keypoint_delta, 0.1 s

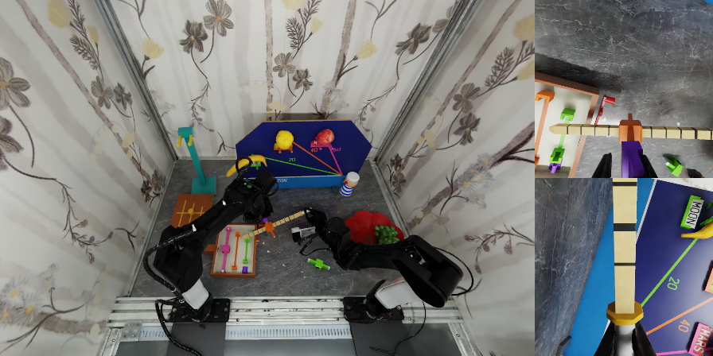R 176 779 453, -42 25 87, -32 -94 12, 13. L -10 746 414, 18 96 22, 93 -24 29, 24. Camera 912, 1 78 63, 100 -1 0

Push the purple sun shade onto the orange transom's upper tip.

R500500500496488502504513498 L500498500504498502496500499
